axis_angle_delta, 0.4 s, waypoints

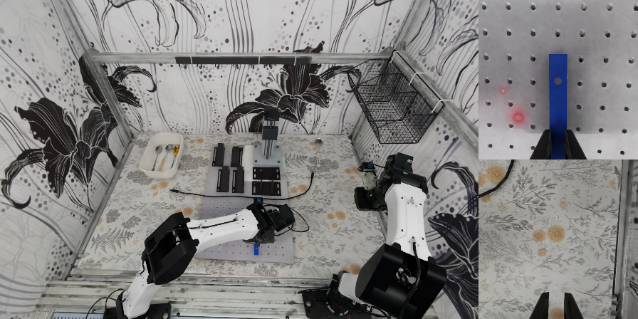R 242 -427 174, 34 -4 -94, -12 -99 0, 12. L 218 -83 50, 33 1 -94, -10 -99 -4, 14. Camera -128 -11 869, 65 -3 -76, -7 -100 -2

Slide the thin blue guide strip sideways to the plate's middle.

right position: 0.0 0.0 0.0; rotation: 0.37 0.46 0.81 0.1; gripper: 1.2
left position: 1.7 2.9 0.9; rotation: -0.86 -0.39 -0.31 4.1; gripper: 0.9
